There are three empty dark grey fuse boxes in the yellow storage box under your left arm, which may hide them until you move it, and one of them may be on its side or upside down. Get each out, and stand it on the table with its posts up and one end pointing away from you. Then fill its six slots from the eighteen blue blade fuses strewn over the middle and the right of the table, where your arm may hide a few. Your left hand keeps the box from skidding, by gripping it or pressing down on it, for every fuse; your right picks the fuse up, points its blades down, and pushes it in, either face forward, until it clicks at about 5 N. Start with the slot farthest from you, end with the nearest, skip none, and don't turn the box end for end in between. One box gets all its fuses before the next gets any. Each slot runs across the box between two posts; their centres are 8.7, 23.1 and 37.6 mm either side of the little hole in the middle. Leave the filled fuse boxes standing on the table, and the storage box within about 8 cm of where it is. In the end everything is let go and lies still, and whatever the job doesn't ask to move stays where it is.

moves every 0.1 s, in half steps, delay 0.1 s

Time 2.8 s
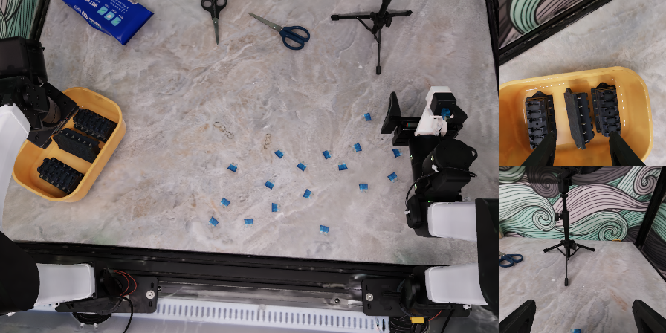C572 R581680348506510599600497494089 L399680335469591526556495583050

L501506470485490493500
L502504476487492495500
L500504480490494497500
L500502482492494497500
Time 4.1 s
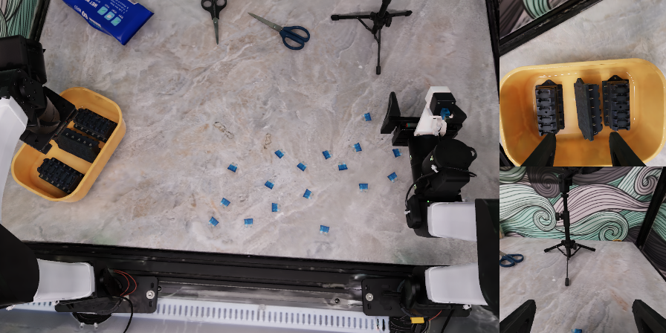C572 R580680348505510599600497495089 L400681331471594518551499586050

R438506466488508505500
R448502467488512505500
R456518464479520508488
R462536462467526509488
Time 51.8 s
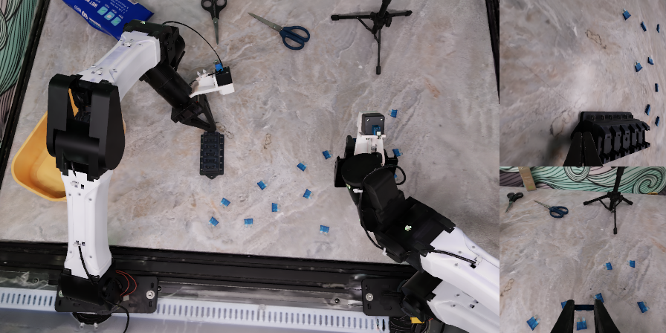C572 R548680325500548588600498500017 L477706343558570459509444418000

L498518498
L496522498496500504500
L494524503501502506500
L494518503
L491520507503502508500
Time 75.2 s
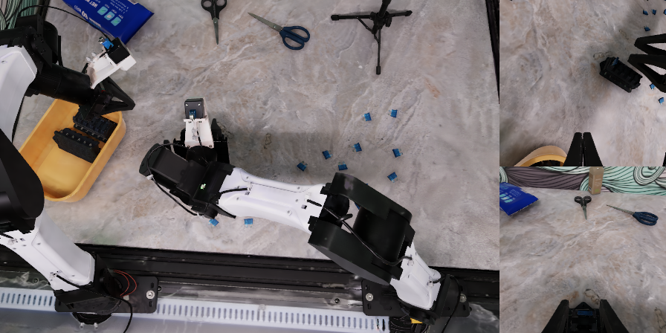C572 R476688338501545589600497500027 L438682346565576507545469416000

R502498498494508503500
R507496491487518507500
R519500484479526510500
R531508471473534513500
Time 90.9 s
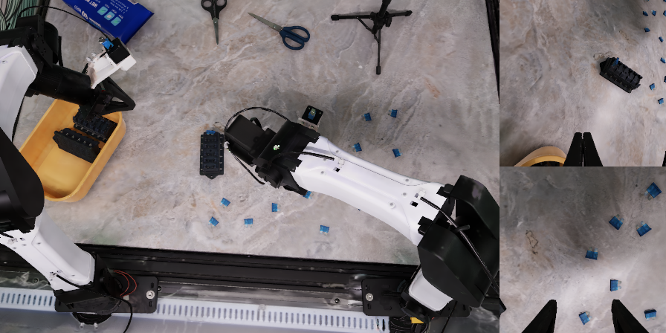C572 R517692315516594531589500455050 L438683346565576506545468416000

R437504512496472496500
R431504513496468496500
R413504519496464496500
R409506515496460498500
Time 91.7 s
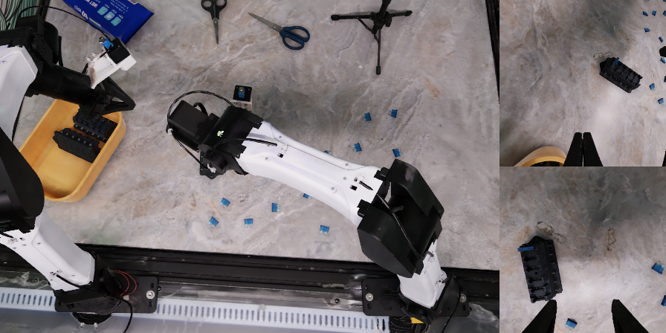C572 R492689323506593536599499486050 L438683346565576506545468416000

R424518507492476499500
R448522499492482497500
R461528496492488497500
R466532497492492497500
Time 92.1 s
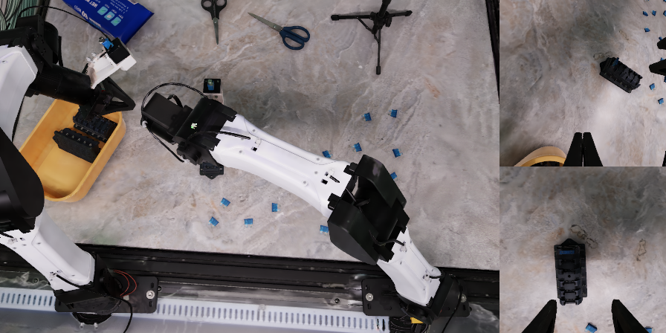C572 R482689326503593537600498496050 L438683346565576506545468416000

R466534499492494499500
R470532497492496501500
R480532496492496501500
R485532495494498501500
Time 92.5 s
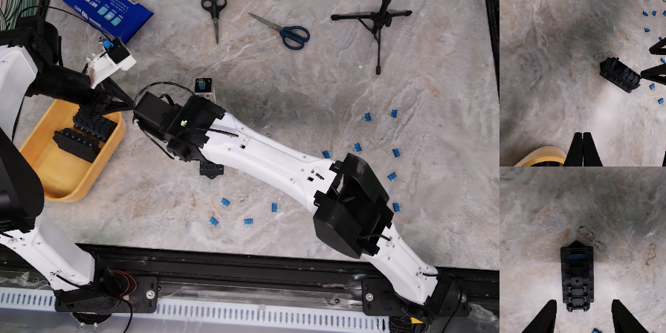C572 R479692328504593536600497497050 L438683346565576506545468416000

R486534497494498501500
R486536499494498503500
R486540501494498503500
R486538503496498502500
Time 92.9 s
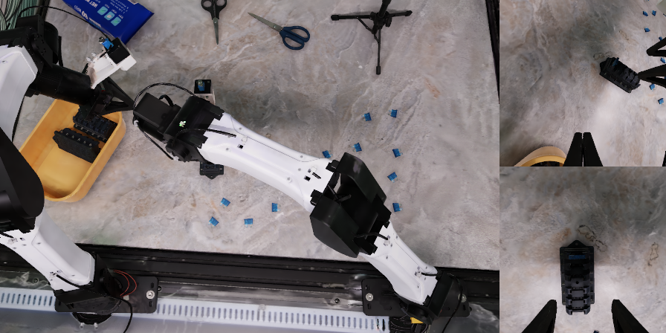C572 R478693328504593535600496498050 L438683346565576506545468416000

R488538499494498503500
R490538497494498501500
R489536495494498501500
R489534495494498501500
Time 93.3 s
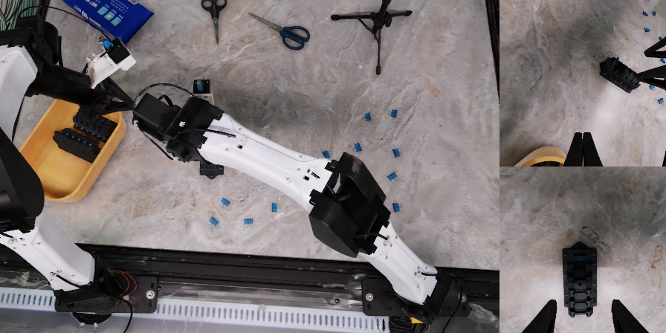C572 R478693328503593536600497498050 L438683346565576506545468416000

R489532495494498501500
R491532495494498501500
R491530495
R496518496
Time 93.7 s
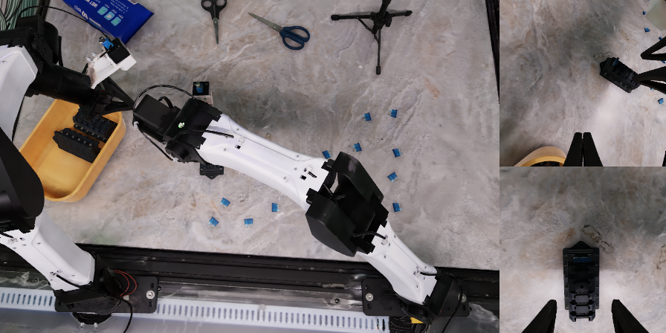C572 R477696328504594534600497499050 L438683346565576506545468416000

R496506498
hold
hold
R500496500
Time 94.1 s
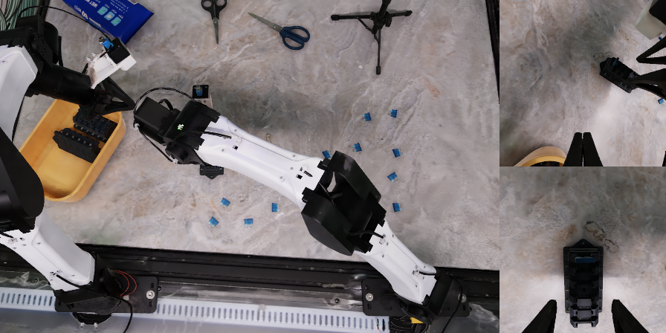C572 R476698327503594533600497499050 L438683346565576506545468416000

R500496500
R502496500
R502496502
R502496500
hold
hold
hold
R500496502
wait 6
R498496500
R498496500
R498498502
hold
R498502502
R498504500
R498508500
R498512500502498502500
R498518502
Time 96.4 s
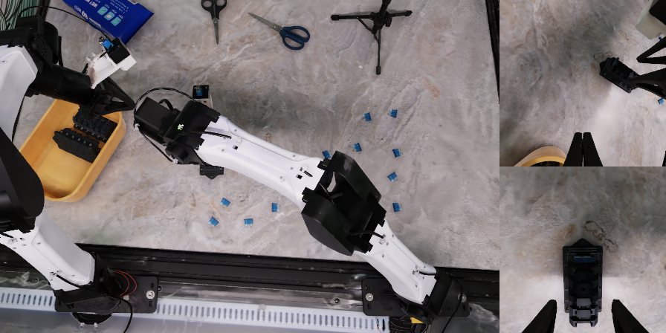C572 R477698327503594533600497499050 L438683346565576506545468416000

R500524500
R500520502
R498520502
R500518502
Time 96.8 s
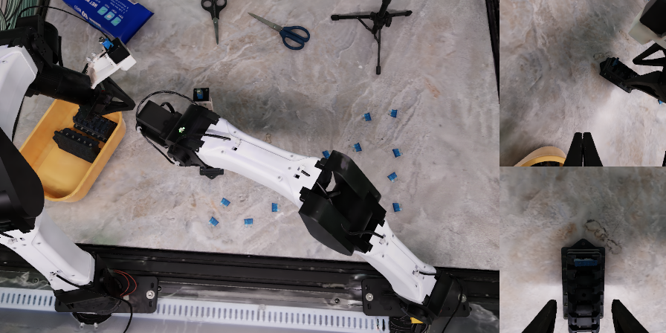C572 R477701327503594533600497500050 L438683346565576506545468416000

R500518500
R500520500
R502516500
R500512502
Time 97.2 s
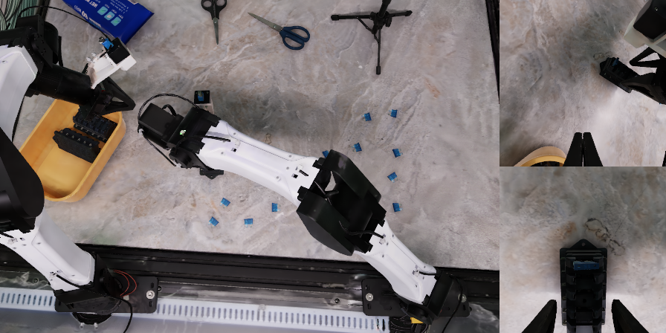C572 R477703327503594533600497500050 L438683346565576506545468416000

R502514500
R502512500
R504512500
R504510500
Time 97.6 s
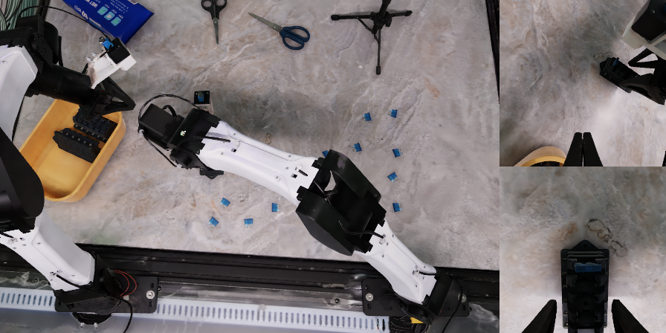C572 R476704328502594534600498500050 L438683346565576506545468416000

R504510500
R504510500
R504506500
hold
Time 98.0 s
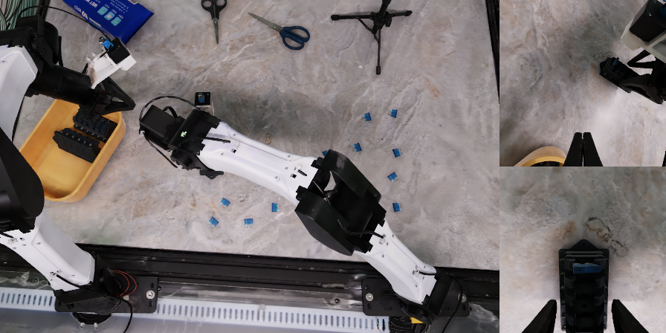C572 R477705327502594533600497500050 L438683346565576506545468416000

hold
R498496502
R498494502
R500494500
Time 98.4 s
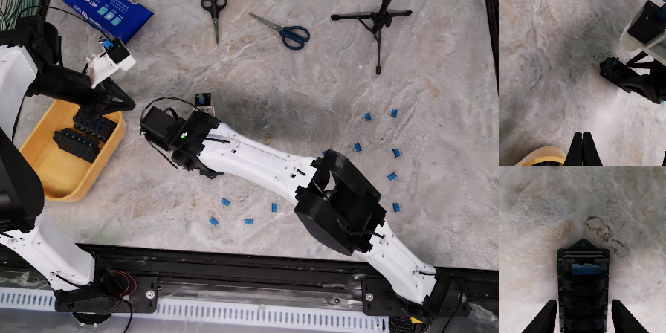C572 R477706327503594533600497500050 L438683346565576506545468416000

R500494500
R500494502
R500494502
R500494502
R498494500
R498496500
R500496500
R500496502
R500496502
R498496500
R498496500
R498496500
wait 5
R500500500500500500474
R500500500500500500474
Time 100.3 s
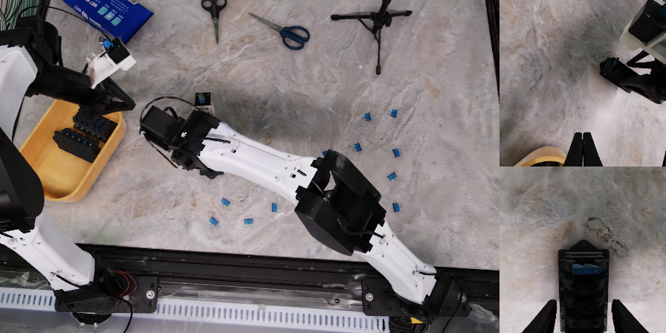C572 R477706328503594534600497500044 L438683346565576506545468416000

R500500500500500500486
R500500500500500500489
R500500500500500500489
R500500500500500500489
R500496500
R500492500
R500482500
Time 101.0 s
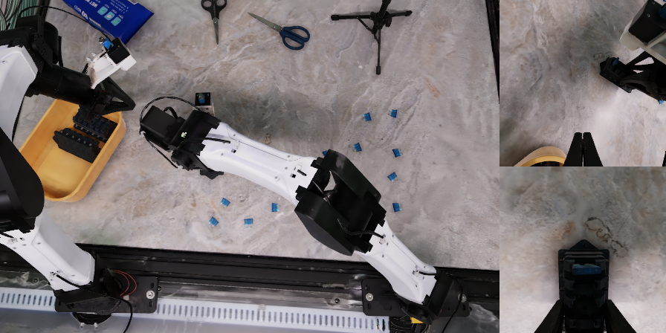C572 R477705328503594533600497500036 L438683346565576506545468416000

R500474500
R508468499
R514464497
R535468490
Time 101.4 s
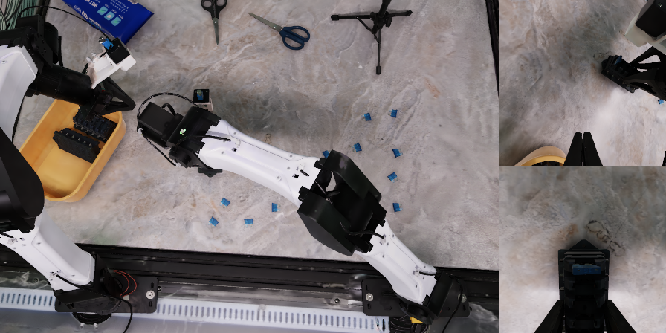C572 R477702328502594534600498500036 L438683346565576506545468416000

R549470487
R567482483
R571494491
R574506495
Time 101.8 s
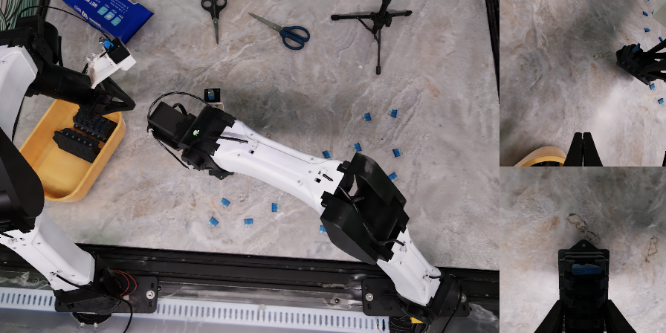C572 R484696324503594533600496501036 L438683346565576506545468416000

R570510495
R564514494500502504490
R556514492
R534514497
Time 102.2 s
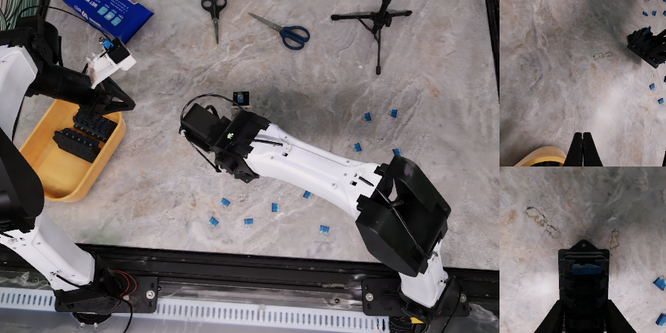C572 R497696322505594533600495499036 L438683346565576506545468416000

R522524500
R514532501
R514532499
R506532499
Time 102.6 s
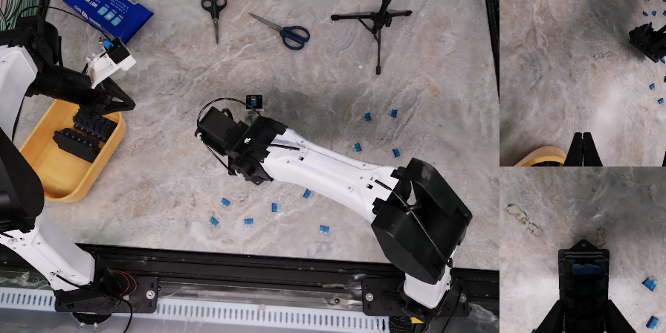C572 R502698322504594534600496499036 L438683346565576506545468416000

R498528502
R498528500
R500532498
R502534498
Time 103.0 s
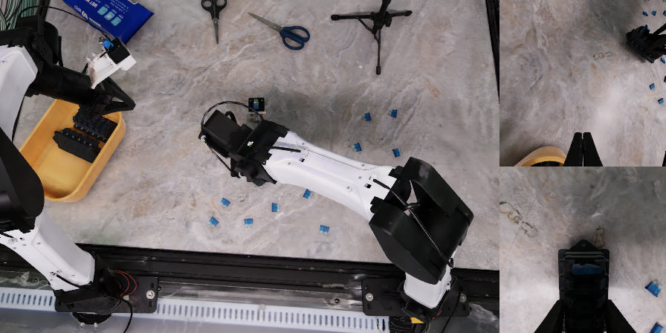C572 R503701322503594535600497499036 L438683346565576506545468416000

R500532498
R502532498
R502534498
R504534496
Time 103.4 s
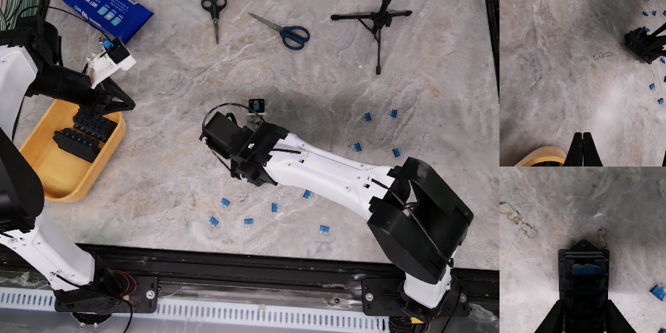C572 R502702322502593535600498499036 L438683346565576506545468416000

R504534496
R506532495
R506532495
R507532493494500499490
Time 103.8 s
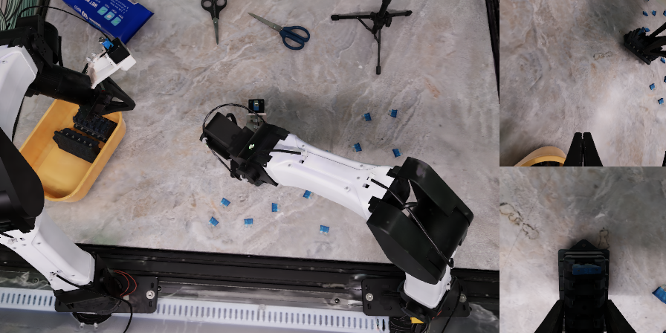C572 R502702322502593536600499499036 L438683346565576506545468416000

R505532493494500499490
R505528493494500499490
R502520498
R500516498
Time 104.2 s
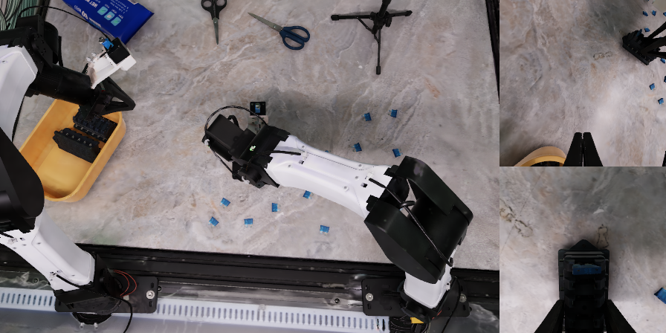C572 R503705322502594535600499499036 L438683346565576506545468416000

R502510498
R502506498
R502506498
R502506498
R502506498
R502506498
R502506498
R502506498
R500506498
R502506498500500498519
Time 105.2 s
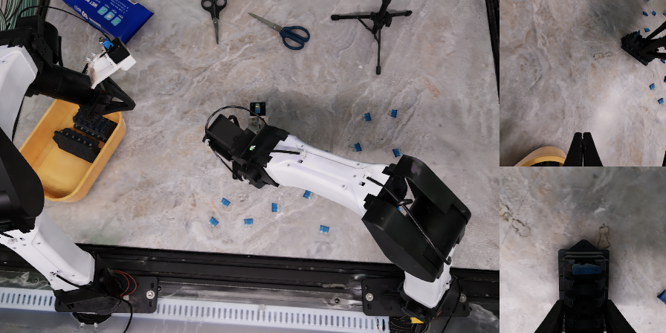C572 R503705322502594534600499499035 L438683346565576506545468416000

R502504498500500498519
R502506498498500498514
R500494498
R496482502
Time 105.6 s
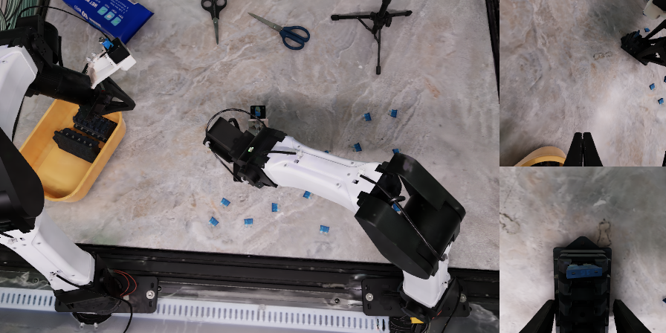C572 R503708321503594533600497499053 L438683346565576506545468416000

R496482502
R496480502
R496476502
R496464502 L509496493
R494454505 L521494484
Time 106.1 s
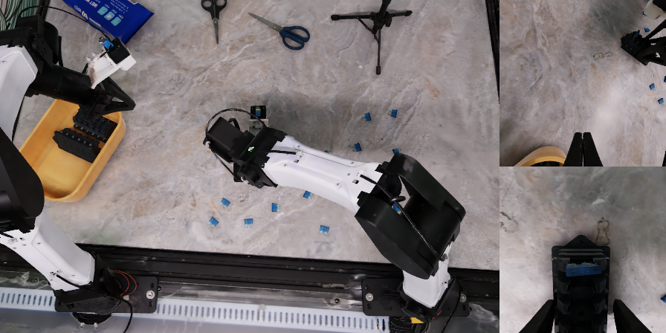C572 R504708321504595532600496499053 L438683346565576506545468416000

R495444507504500504500 L543492470502504504500
R495440507505500506500 L562484460511506507500
R494442505505500506500 L565476463515506509500
R505444506 L563480468519506512500
